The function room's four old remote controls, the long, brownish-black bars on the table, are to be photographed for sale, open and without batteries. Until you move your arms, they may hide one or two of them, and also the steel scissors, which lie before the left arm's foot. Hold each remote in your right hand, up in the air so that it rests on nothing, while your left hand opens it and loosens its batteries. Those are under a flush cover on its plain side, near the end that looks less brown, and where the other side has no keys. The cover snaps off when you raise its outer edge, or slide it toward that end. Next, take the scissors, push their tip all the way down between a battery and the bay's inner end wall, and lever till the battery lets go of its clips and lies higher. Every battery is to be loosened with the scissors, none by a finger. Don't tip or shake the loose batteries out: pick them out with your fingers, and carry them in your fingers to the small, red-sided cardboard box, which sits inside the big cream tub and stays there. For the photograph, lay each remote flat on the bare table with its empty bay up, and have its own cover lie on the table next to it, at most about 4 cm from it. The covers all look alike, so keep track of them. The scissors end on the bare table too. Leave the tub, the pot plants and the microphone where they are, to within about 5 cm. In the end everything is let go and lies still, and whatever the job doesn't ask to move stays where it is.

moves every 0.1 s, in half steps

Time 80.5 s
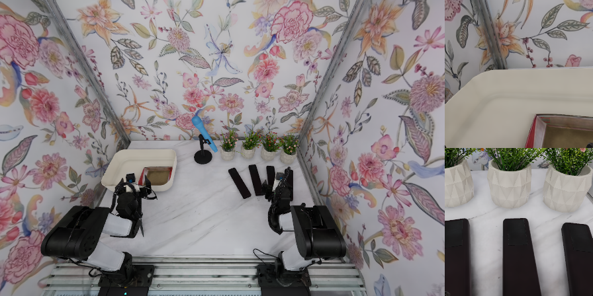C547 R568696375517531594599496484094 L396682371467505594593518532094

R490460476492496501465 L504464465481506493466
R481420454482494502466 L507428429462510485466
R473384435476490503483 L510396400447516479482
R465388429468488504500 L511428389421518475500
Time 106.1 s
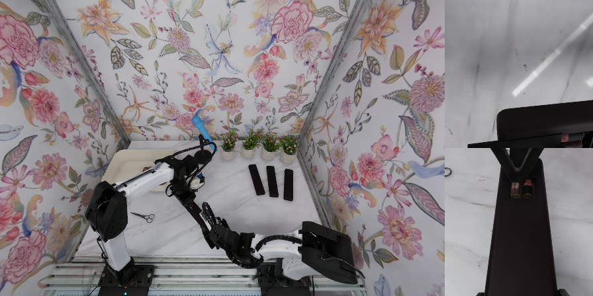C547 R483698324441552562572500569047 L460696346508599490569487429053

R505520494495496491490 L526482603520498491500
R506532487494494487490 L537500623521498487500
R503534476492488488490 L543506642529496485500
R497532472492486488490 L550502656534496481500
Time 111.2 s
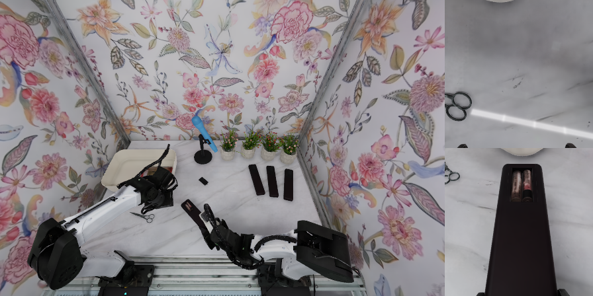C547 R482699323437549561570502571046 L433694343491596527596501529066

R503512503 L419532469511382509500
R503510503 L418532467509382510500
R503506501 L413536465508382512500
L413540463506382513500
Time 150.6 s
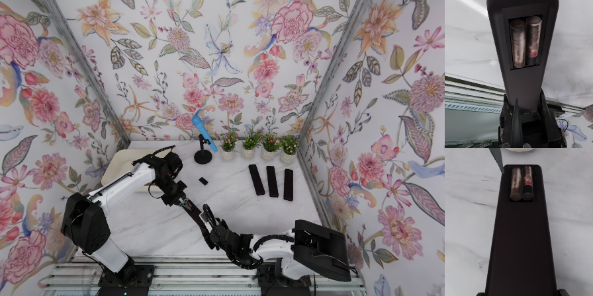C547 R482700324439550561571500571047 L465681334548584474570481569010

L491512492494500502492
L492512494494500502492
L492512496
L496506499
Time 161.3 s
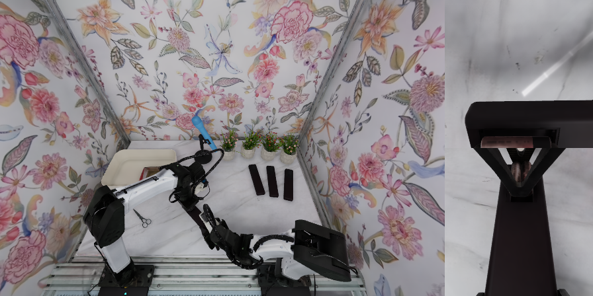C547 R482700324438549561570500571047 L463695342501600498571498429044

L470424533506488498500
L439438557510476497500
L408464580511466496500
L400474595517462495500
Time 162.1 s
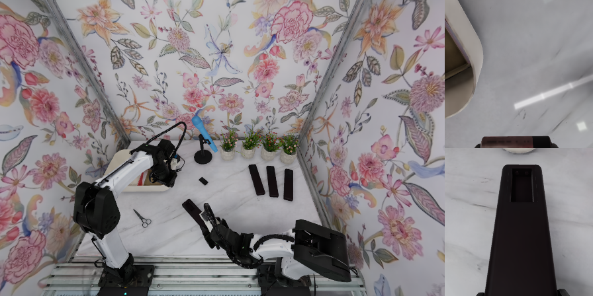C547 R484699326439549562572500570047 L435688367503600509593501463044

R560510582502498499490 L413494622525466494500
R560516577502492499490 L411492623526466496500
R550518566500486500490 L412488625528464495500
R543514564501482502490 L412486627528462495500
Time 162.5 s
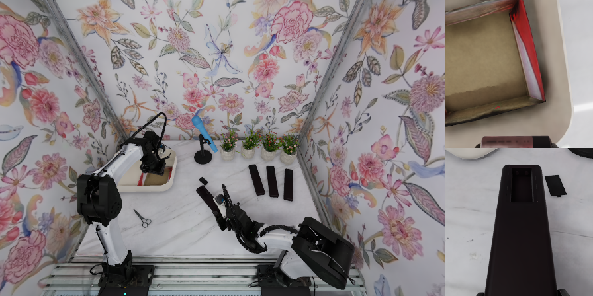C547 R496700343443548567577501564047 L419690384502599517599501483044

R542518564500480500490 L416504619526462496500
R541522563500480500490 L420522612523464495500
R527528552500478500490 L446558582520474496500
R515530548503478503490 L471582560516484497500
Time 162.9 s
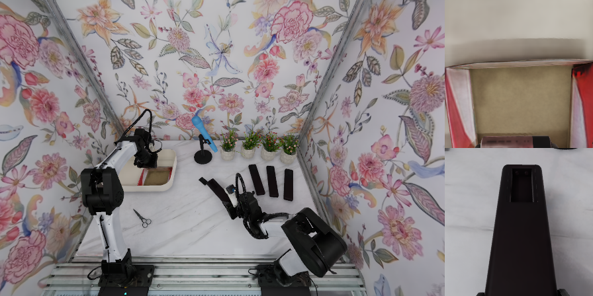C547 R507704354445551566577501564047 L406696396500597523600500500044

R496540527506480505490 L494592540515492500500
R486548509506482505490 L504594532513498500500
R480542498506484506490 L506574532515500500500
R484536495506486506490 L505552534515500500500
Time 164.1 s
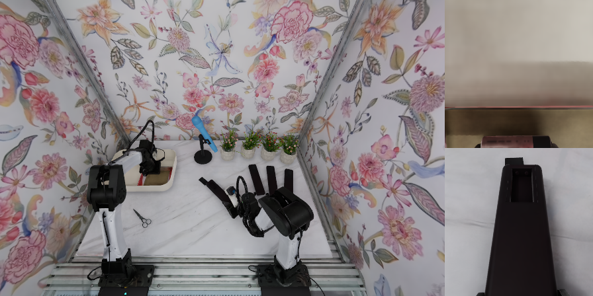C547 R506715360439547564573500569047 L405715401499596529600500504044

R499518484496494499490 L503500503
R500512487
R498502494
hold
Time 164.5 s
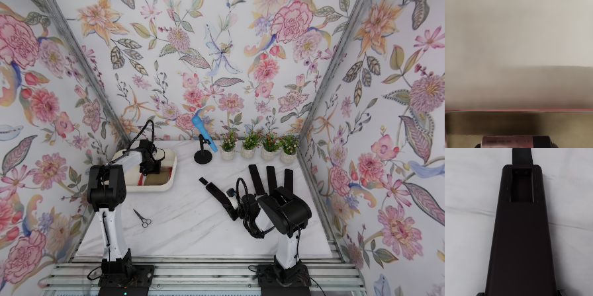C547 R506717358438548562571502570047 L405715401499596530600500504044

hold
hold
hold
hold
R502502499499500498514 L500500500500500500517
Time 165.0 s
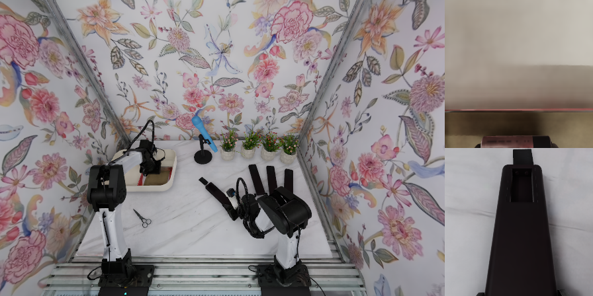C547 R506717358437548562571501571047 L405715401499596529600500504046

R500502500499500498514 L500498500500500500517
R500474500499500498513 L500454500500500500512
R502446499 L500408500
R507420502497504499500 L500364500
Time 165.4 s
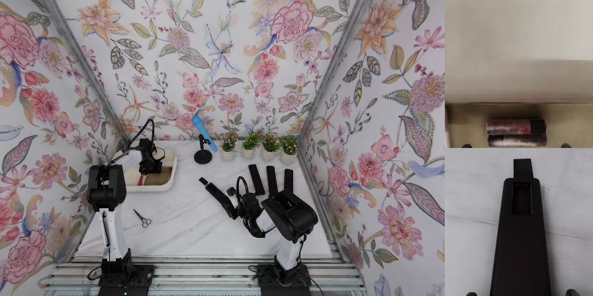C547 R506711358437545563571500571059 L405711401499596527600500504060

R512414505495506497500 L501332502
R554458518486524494500 L520340464498512501500
R598500532478542490500 L540358427492524501500
R633532542473556488500 L564408385482538502500
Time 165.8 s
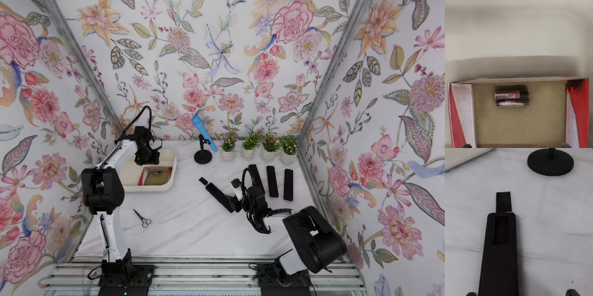C547 R513699362443544570578500563059 L408691399500596528600500499060

R642536545474564490500 L581446367478550503500
R643528547477566493500 L587476357476556503500
R644520549481566493500 L587488357475558502500
R645512552484568495500 L585486364479558500500
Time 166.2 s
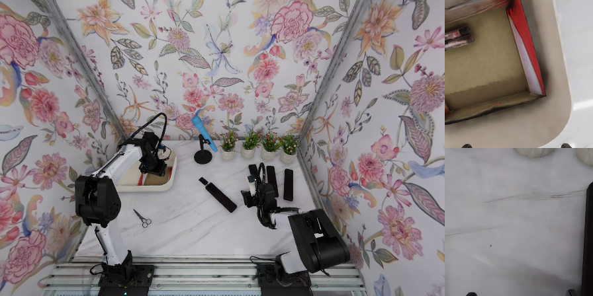C547 R535704370469553579593501536059 L422690378502599514596502473060

R644506557486568494500 L584482368481558500500
R600508537488548495500 L586480368482558497500
R558512517489530497500 L585484366480558498500
R523512501491516499500 L583486364480556498500
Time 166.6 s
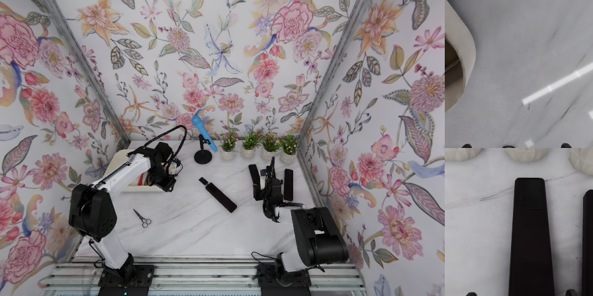C547 R549703376487555583599500515059 L435690361503600505586500448060

R513510500492510501500 L580488363479556498500
R511508501494508500500 L551486404484538497500
R509506501494508500500 L522484443490520495500
R507504502496506499500 L498482475494506495500
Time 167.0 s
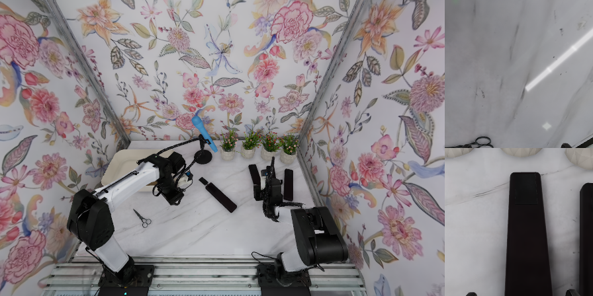C547 R550704375490557582599500512059 L446690346502600496571496430060

R505500503 L493482483496502495500
L495482485496502495500
L496482487496502495500
L496484489
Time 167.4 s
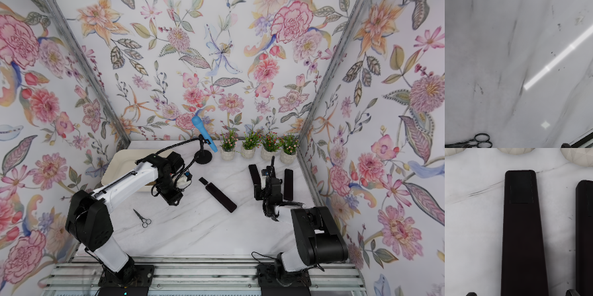C547 R551705375492558581599500510059 L446689345503600495571494430060

L498488492
L501492496
L502496499
L501498504
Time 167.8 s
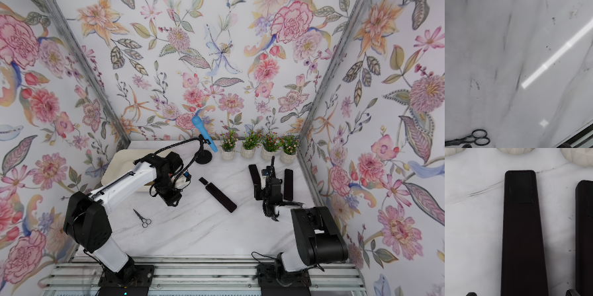C547 R551705375492558581599500510059 L445688343504600493570492429060

L501498504
L502498506
L501498504
L501498504
L501498504
L501498504
L501498504
hold
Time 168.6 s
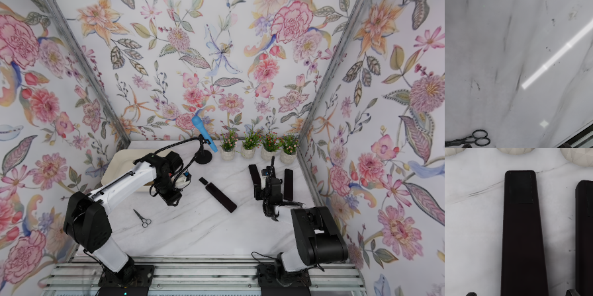C547 R551705375492558581599500510059 L446688343504600494570492429060

hold
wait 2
R498520520500496500500
R496542539500494500500
R496556541500494500500
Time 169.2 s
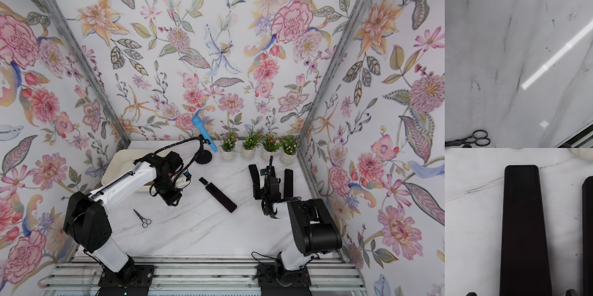C547 R550708378491559580599500511059 L446688344504600494570493429060

R498550534504494501500
R499528523509496501500
R502518518511496501500
R504510511509498501500
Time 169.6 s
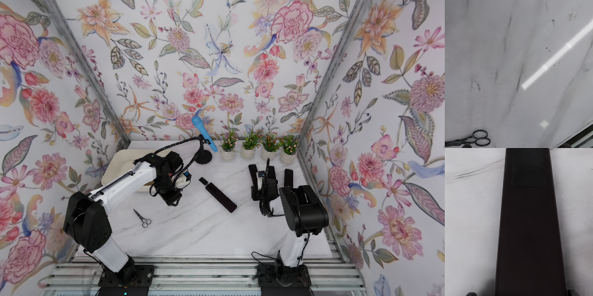C547 R549718381489560579599500513059 L446688344504600494570493429060

R504508507508498499500
R507506502
R508506498
R508506493
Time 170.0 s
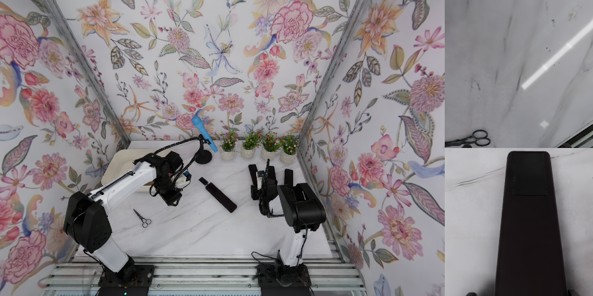C547 R549718383489557581599500514059 L446688344504600494570493429060

R508508493
R508508491
R508510491
R508510491
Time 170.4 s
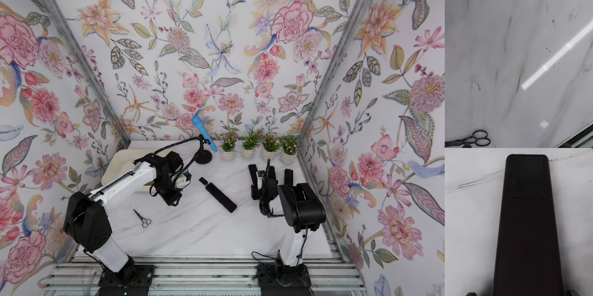C547 R549717383489556582599500514059 L446688344504600494570493429060

R505510490
R503510491
R501510491
R501510491
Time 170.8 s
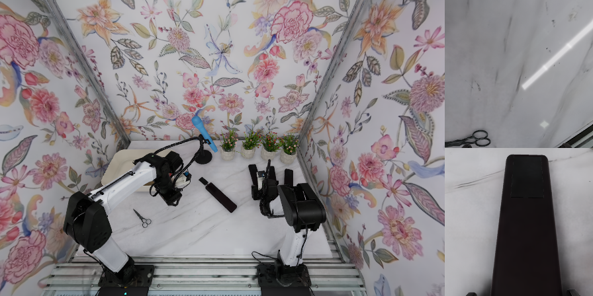C547 R549717383488556582599499515059 L446688344504600494570493429060

R502510493
R502510493
R502510493
R502510493
R502504493496502501460 L500500500500500500522
R502500493496502501460 L500500500500500500522
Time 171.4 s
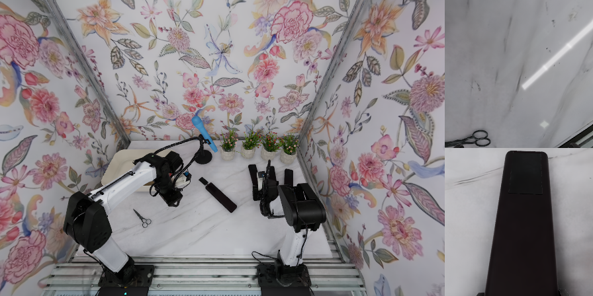C547 R550718382488556582599499515047 L446688344504600494570493429076

R501496497496502501460 L500500500500500500512
R501496497496502501460
R501496497496502501460
R501496497
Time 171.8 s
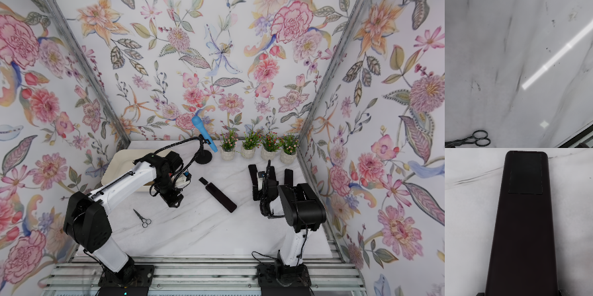C547 R550718382488556582599499515047 L446688344504600494570493429082

R501454497
R501412497
R498376501
R494348514508498499490
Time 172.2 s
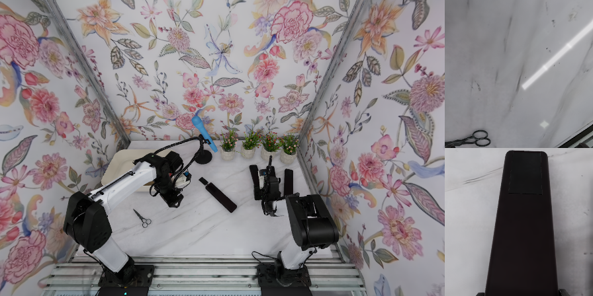C547 R550709378489562578599501514047 L446688344504600494570493429082

R463358497513488500490
R433382469513478500490
R402428435511468501490
R382458420511460501490
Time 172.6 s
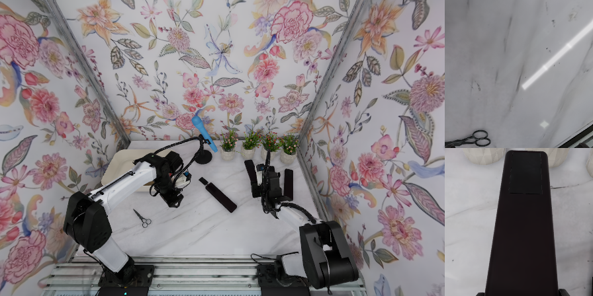C547 R541695371480561577597501524047 L446688344504600494570493429082

R380476412511460503490
R383476416514462504490
R381464423519462507490
R380456427522464510490
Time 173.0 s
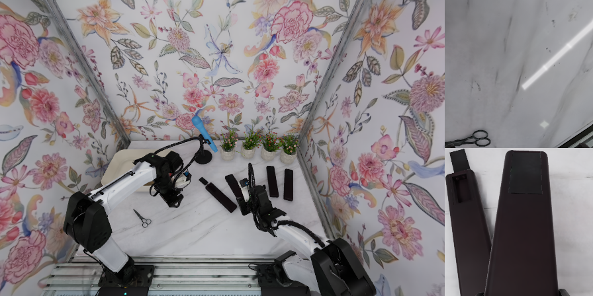C547 R524698355465564568589501545047 L446688344505600494570493429082

R381454429522466510490
R383456428521468512490
R383458430519472513490
R386460431519474515490
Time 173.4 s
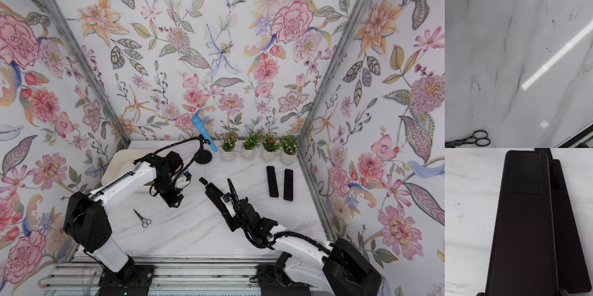C547 R506699338450564559576500565047 L446688344505600494570493429082

R393468442520484517490
R399478452519494519490
R406486461517504522490 L530512495
R406484467518510524490 L560520489
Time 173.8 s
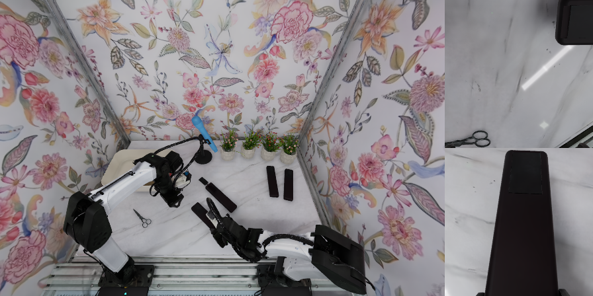C547 R492706322446566552567496574047 L447688344505600495570493429082

R428464491517512528490 L584530486
R445444513519514532490 L596538484
R453426530518512536490 L565532492498494501500
R457428529517510532490 L533522498498492501500
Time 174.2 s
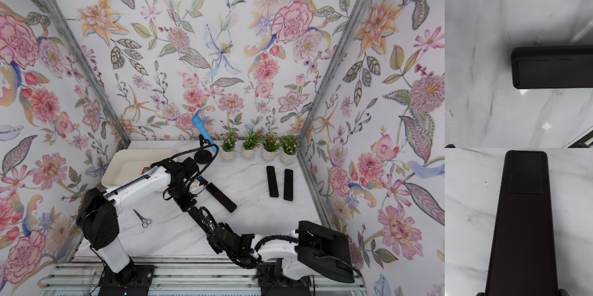C547 R489709320447565554569495573047 L460692341504600495568493427082

R459434524515506529490 L511510503498492501500
R460438519515504527490 L504508501498494501500
R464442518512504525490 L504510501
R467450515509502522490 L501512497
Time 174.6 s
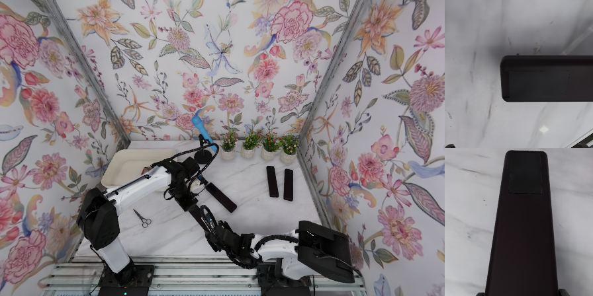C547 R487705322445560558571496571047 L461692342505600496570493429082

R473460509507500517490 L501512497
R482474504504500511490 L501508496
R492486501502500506490 L501506496
R495494497 L501502496
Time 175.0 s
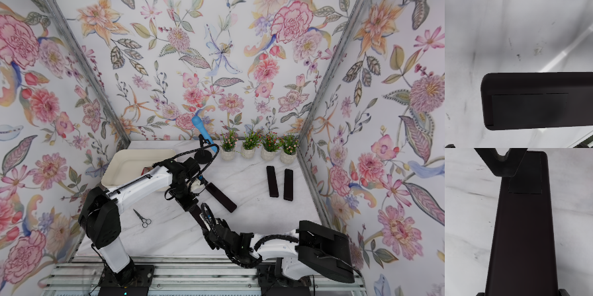C547 R484701323442555560571499570047 L461693342505600495571493430082

R499498496 L501502496
L499502496
L499502496
L499502496
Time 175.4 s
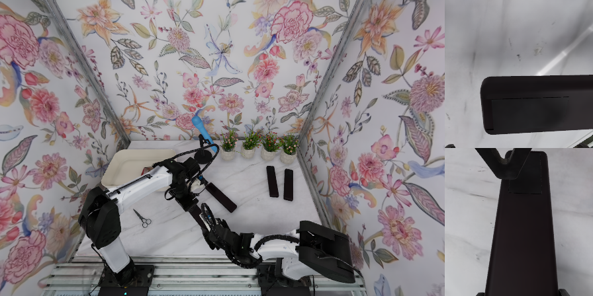C547 R484701323442554560571499570047 L461693342505600495571493430082

L499502496
L499502496
hold
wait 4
L509522495495504506500
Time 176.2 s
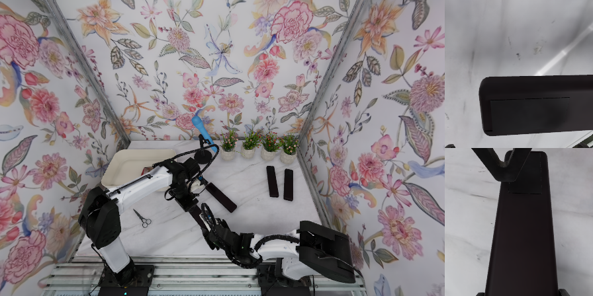C547 R484700323441554560571499570047 L461693341504600495571493430082

L518546492491508511500
L515552493493508511500
L509542501498504507500
L501524508
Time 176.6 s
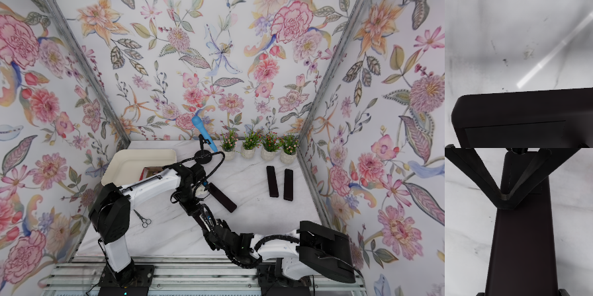C547 R485702322443557560571498570047 L463700339500599489568492427082

R494492502 L497524509
R492490502502500506490 L494520513
R490488503502500508490 L488514516
R489486504503500510490 L483510520
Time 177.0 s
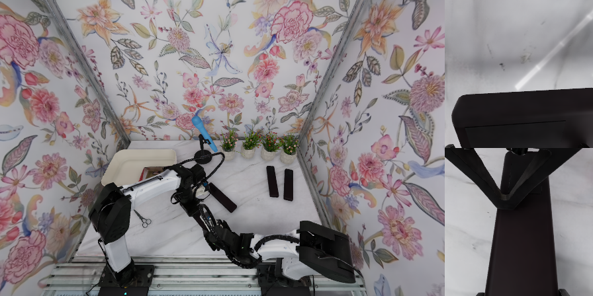C547 R485703322444558559571497570047 L464701339502599489568491427082

R489484504503500510490 L482510523
R489486504503500510490 L479510526504500505500
R490486503502500508490 L476510529504500507500
R490488503502500508490 L474510531506502506500
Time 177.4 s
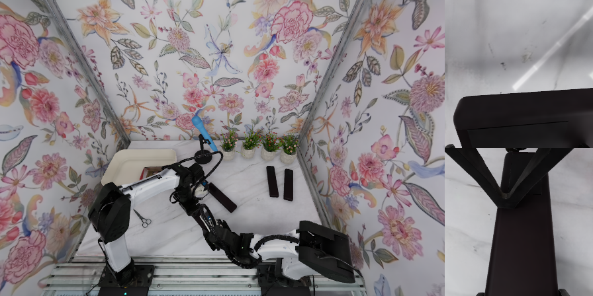C547 R485702322443557559571498570047 L463701339504599487568488428082

R492488502502500508490 L473510534507502508500
R492490502502500506490 L473506534507502510500
R497494503 L476502535507500510500
R499496503 L476500535509500510500
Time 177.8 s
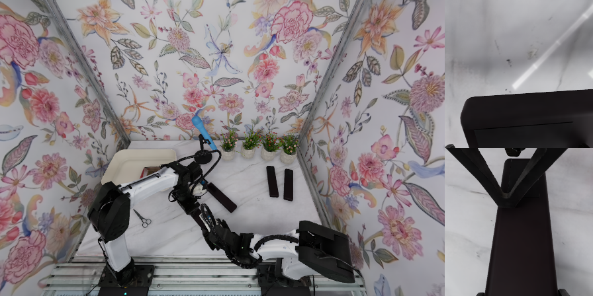C547 R484701323442555560571499570047 L461701340504599486568488428083

R500498500 L474498538509500510500
L477500534509502510500
R503504501 L481502533509502510500
R504506499 L484504528509502508500
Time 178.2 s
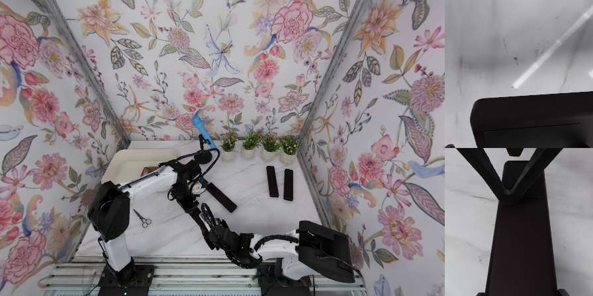C547 R483700323441554560571500570047 L460700342503599486568488428083

R506506498 L486506528509500508500
R506506498 L486506528509500508500
R506506500 L486506528509500508500
R504506501 L487506525509500508500
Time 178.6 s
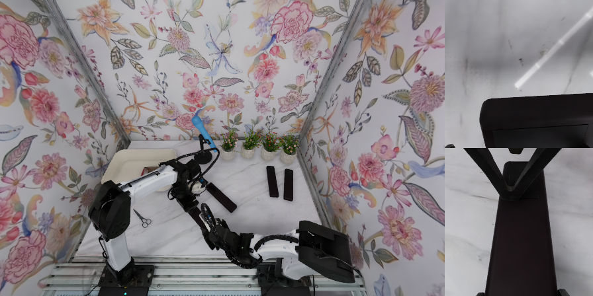C547 R483700323441554560571500570047 L460700343502599487568489428083

R504504499 L489504518508502506500
R504504499 L490502516508500506500
R504504499 L495500510
R504504501
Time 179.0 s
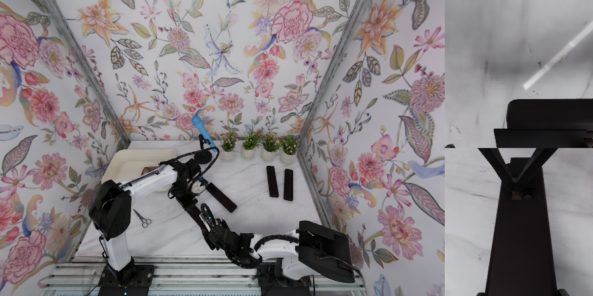C547 R484701323441554560571499570047 L458701346499600492569495427083

R503502501 L505498494
R502502499 L506498492
L506498492
L506498492
L506498492
L506498492
L506498492
L504498492
L503498495
L501498496
L501498496
L501498496
L501498496
L501500496
L501500496
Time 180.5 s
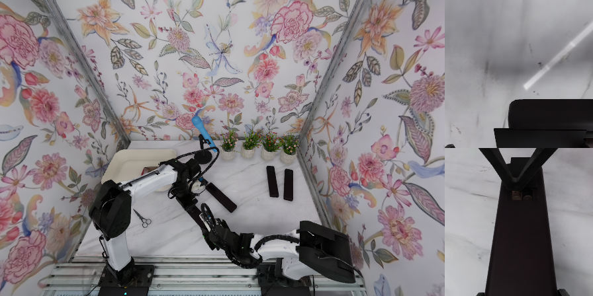C547 R484701323441554560571499570047 L458701346499600492569495427083

hold
hold
R503504501 L506502506501500496500
R503504501 L511504515501500489500
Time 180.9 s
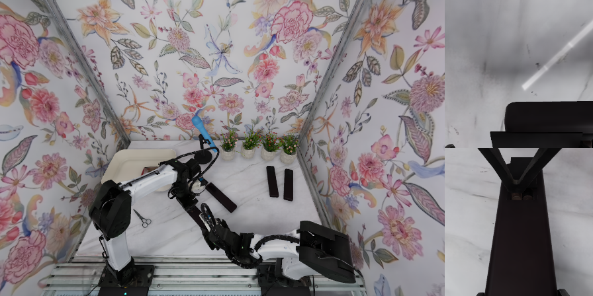C547 R483700323441554560571500571047 L458701346500600491569493428083

R502504499 L510504518501500485500
R502504499 L509506520503500482500
R504506499 L504506520502502487500
R504506499 L503504516504502492500
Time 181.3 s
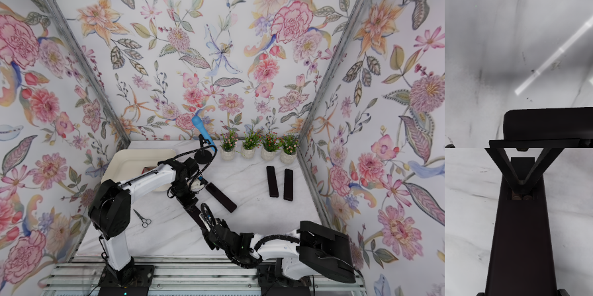C547 R483700323441554560571499570047 L459701346506599489569488429083

R502504499 L502502514505504496500
R502504499 L502502514505504496500
R502504499 L502502512505504496500
R502504499 L502502512505504496500
